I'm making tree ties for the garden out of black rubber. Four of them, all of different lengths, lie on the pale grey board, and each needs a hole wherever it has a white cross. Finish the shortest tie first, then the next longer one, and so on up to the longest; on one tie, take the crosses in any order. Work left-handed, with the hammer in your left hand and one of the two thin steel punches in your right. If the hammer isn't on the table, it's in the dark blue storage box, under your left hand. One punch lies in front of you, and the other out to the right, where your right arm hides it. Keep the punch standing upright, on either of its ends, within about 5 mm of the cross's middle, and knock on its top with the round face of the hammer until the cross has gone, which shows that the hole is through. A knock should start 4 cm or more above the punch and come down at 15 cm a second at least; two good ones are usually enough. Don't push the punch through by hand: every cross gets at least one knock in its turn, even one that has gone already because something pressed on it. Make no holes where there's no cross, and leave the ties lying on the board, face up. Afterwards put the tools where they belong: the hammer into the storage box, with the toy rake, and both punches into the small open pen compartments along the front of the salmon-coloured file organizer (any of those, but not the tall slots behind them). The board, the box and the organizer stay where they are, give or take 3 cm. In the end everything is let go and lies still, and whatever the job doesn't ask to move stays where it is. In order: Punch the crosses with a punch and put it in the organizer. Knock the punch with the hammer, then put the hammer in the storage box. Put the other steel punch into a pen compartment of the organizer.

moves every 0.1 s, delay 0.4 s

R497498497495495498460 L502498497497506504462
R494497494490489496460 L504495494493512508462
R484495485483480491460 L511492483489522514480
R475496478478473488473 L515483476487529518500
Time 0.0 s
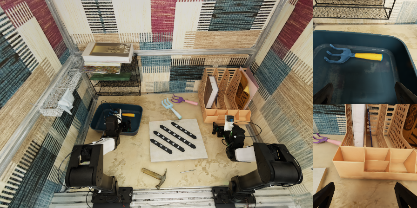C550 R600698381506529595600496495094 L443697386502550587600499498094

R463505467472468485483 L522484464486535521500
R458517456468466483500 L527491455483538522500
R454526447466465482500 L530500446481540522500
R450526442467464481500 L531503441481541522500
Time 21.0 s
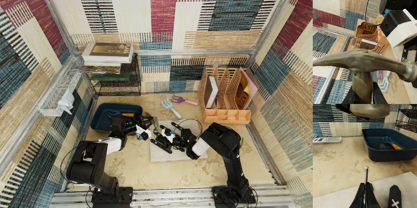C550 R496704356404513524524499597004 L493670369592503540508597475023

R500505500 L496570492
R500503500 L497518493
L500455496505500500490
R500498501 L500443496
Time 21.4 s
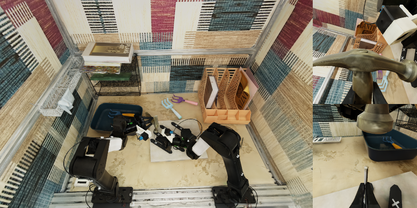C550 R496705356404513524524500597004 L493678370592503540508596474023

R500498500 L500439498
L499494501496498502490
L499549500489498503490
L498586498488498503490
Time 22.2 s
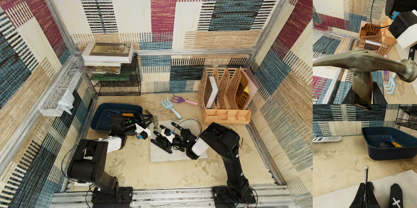C550 R496706356404514524525500597004 L493677369592503539508596473023

R502468498507500506498 L499442500501497502490
R511464504508500506498 L507474509496498502490
R520465510508500506498 L516505516490498502490
R532476520506500503498 L528515526490497502490
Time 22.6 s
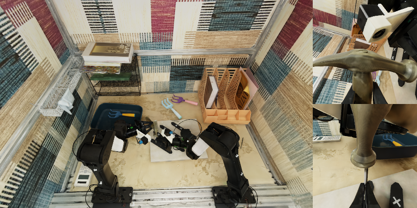C550 R496706356404514524525500597004 L492674368592500539509597478024

R541487529504501501498 L536512533493497501490
R544492530 L539506537497496500490
R542494527501498499497 L538502540499496499490
R539493526501496498497 L538501539499496499490
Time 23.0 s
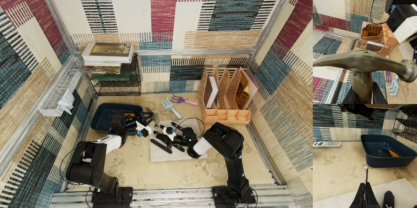C550 R499697360404506526526494596004 L497665372593500538509597479024

R537493527501496498498 L538499539500496498490
R538493528500496498498 L539498538500496498490
R538496527499496498497 L539498537500496498490
R533507523495496497497 L534503532500496499490
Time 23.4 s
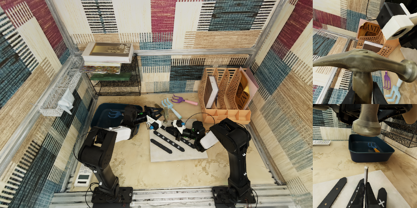C550 R514697373405506531531492595004 L510667384593501537509597476023

R528519520492496497497 L529509528499496499490
R515531509488495496497 L517513517498497500490
R507538502485496496497 L509515509498497501490
R502527495487496497497 L503509503
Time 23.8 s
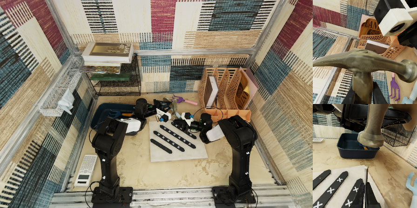C550 R528694386406506532532487594004 L524667397592498538511597478023

R502515495491497499497 L503502501
R501507496494498500497 L503501501
R501505497496498500497 L503501500
R501504497496498500497 L503501500
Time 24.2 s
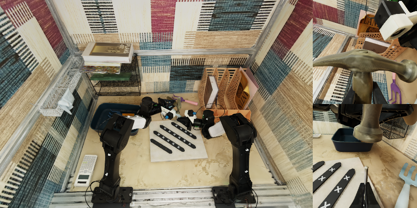C550 R530702389405511530530494595004 L526671400592499539511597476023

R502504498496498500497 L503501500
R501503497496499500497 L503501500
R501503498497499500497 L502501500
R502503499
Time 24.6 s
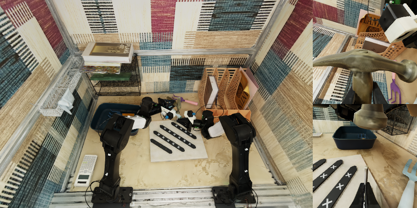C550 R530703388405512529529496596004 L526671400592499540511597476023

R502502500
R502501500
hold
hold
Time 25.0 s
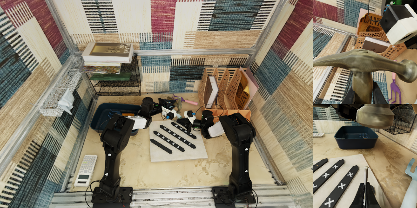C550 R530703387405512527527498596004 L527671400591499541511597476023

hold
R500505501498500499497 L500515498
R500510502497500499497 L500529497
R500509502497500499497 L498553495
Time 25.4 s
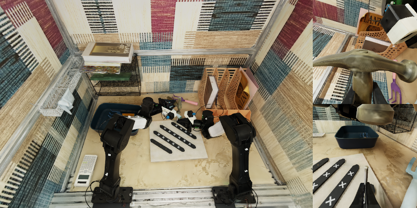C550 R531704387405513527527498596004 L527671400591499541511597477023

R500506501 L496571492
L498520495
L500459498
L500446499
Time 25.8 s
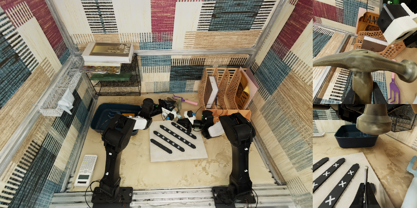C550 R531706388405514527527501596004 L527678400591500541511597477023

L500433499
L500463499503500498490
L500505497
L498551495
